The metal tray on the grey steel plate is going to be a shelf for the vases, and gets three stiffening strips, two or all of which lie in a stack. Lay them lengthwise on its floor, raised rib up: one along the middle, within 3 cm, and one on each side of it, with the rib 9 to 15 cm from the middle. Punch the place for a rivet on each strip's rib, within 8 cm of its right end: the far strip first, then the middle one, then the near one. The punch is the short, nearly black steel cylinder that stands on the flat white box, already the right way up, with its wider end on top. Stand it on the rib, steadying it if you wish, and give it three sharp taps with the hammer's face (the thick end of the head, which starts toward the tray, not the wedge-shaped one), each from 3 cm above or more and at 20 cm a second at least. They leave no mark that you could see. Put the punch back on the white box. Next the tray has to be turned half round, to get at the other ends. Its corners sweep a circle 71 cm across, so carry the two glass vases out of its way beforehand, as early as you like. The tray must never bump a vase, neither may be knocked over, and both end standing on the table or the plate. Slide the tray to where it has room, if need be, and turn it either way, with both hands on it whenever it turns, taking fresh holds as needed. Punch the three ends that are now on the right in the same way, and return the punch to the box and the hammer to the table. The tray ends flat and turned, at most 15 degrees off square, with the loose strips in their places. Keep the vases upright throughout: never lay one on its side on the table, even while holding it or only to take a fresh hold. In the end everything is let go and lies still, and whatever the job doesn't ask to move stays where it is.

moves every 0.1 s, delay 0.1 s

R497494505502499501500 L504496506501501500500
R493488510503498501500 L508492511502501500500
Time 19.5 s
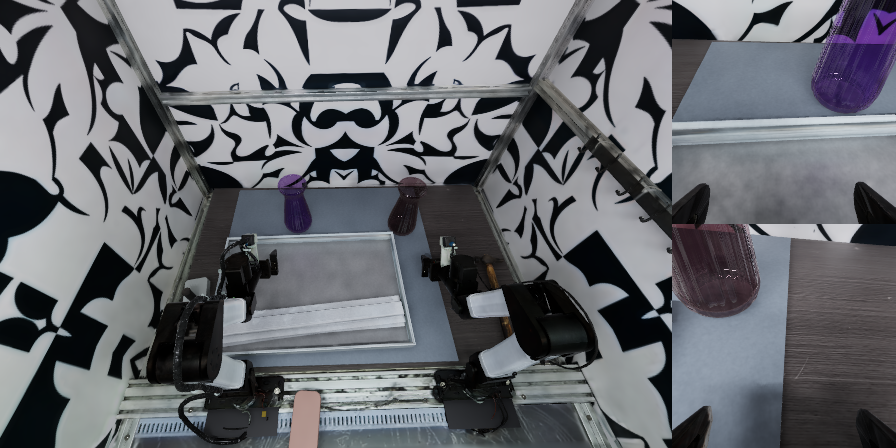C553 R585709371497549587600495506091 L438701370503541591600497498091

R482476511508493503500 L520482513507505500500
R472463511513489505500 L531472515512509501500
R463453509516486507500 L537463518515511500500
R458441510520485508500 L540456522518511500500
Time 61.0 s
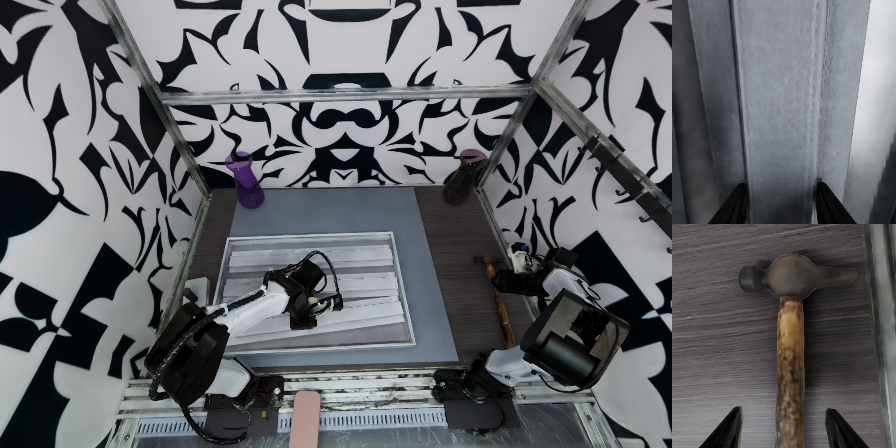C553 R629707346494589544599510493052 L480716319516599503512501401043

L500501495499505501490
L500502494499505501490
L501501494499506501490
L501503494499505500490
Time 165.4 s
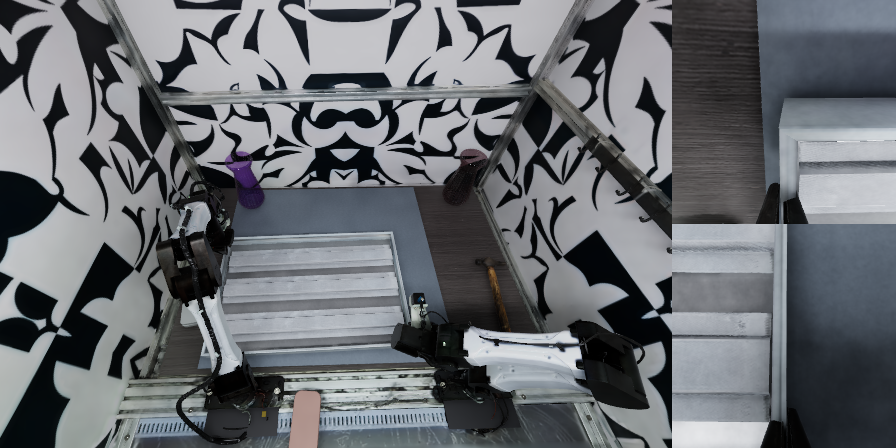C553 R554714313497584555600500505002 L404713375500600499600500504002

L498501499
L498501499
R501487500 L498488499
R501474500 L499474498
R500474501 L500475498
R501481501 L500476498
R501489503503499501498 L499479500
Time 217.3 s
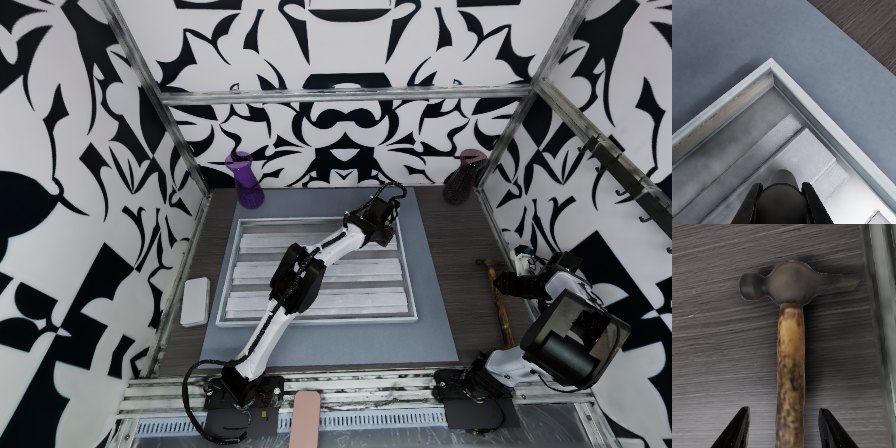C553 R629708344491588546598515491043 L543707393540577549576502436023

R499523499
R500520500
R499518500
R498519499
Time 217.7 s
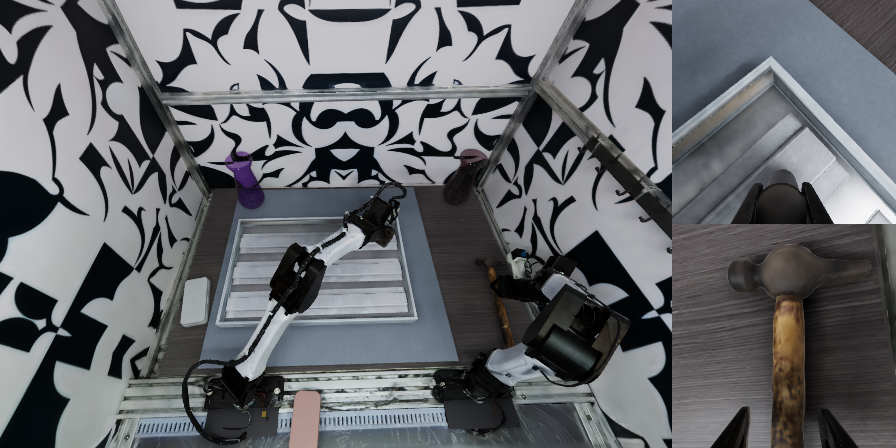C553 R629713344491588546598515491043 L543707393540577549576502436023

R498519498
R498519498
R497516497
R497513497
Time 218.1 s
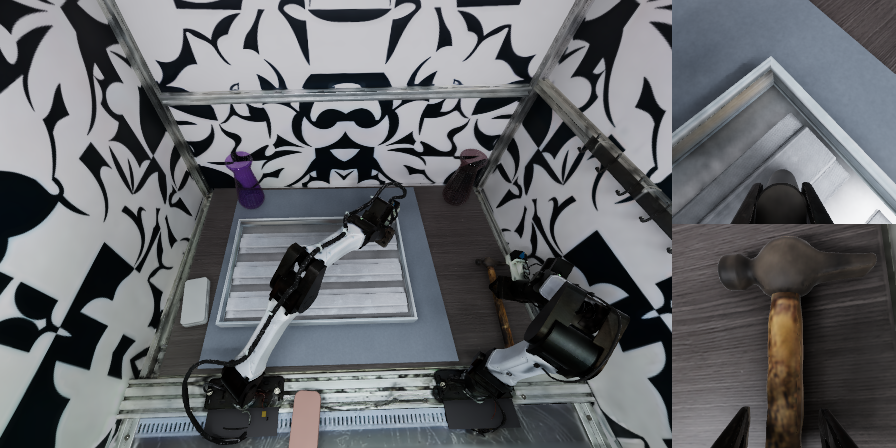C553 R630715345491588546599515491043 L543707393540577549576502436023

R497512497
R497511497
R497511497
R497510497
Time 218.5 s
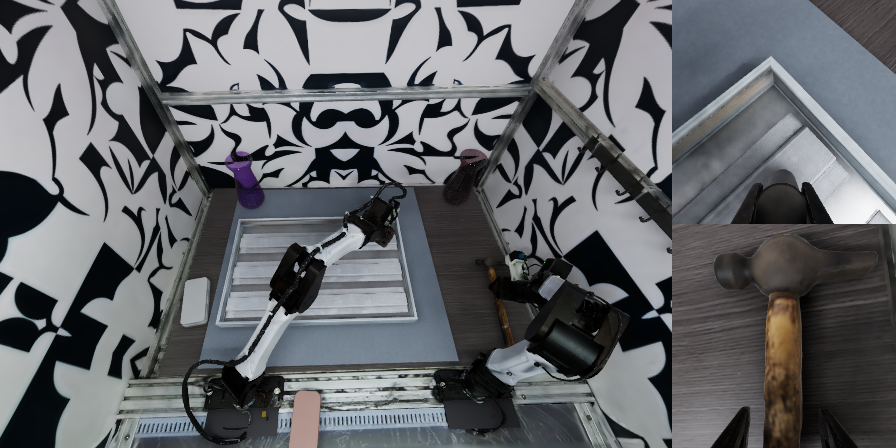C553 R630716345491588546599515491043 L543707393540577549576502436023

R498506498
R499502499
hold
R500500500499500500460
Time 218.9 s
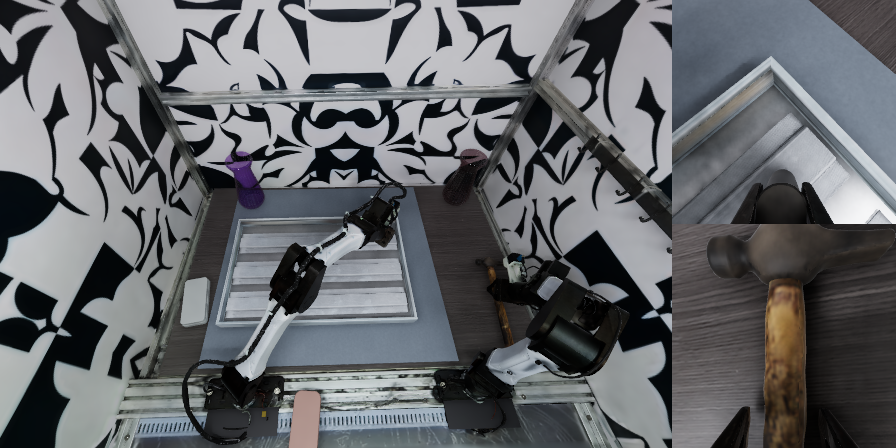C553 R629718344490589545598516491043 L543707393540577549576502436023

R499500500499500500460
R499500500499500500475
R500500499499500500475
R501500499499501500475
R501495499
R500490499
R501476499
R501463499
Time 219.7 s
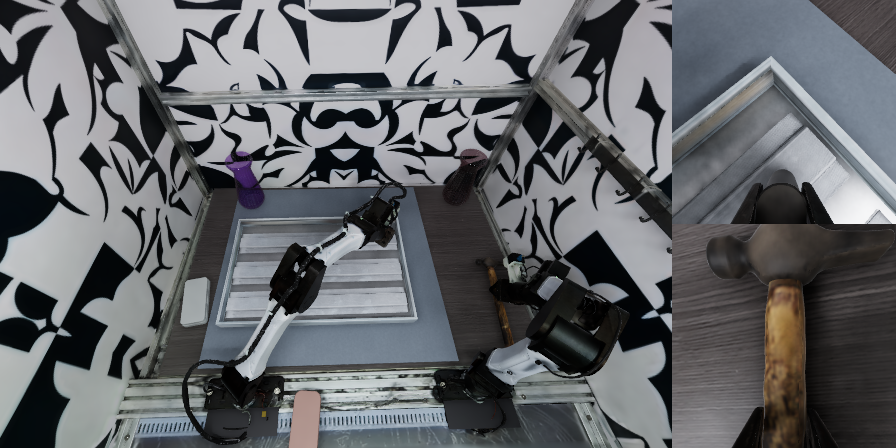C553 R629718344490589544598516491026 L543707393540577549576502436023

R501454501
R501448506504499498490
R502454509506499498490
R502463508506499498490
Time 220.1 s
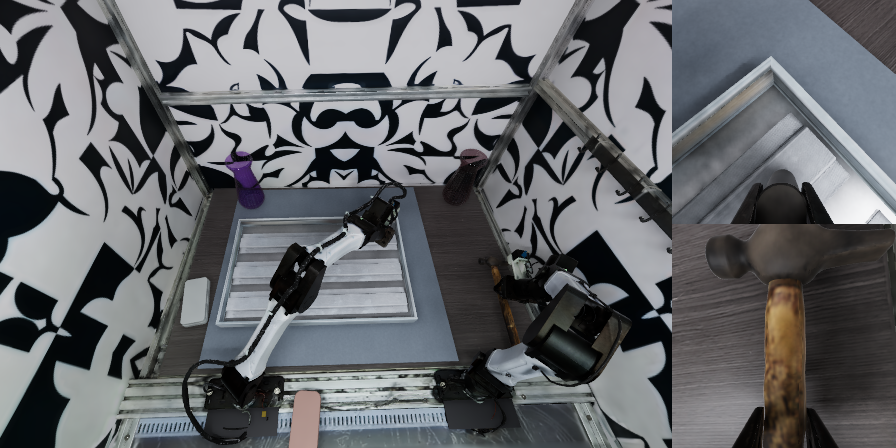C553 R629712342489591539598516489026 L543707393540577549576502436023

R501473507506499499490
R501477508506499499490
R502477510507499498490
R504477512508499497490
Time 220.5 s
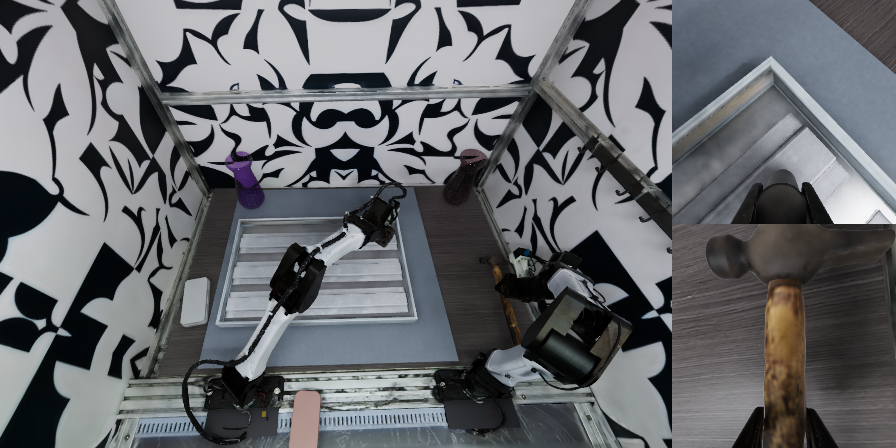C553 R628708341488592538598518488026 L543707393540577549576502436023

R505476514509499496490
R505476514509499496490
R505479513508499497490
R503486509506499498490
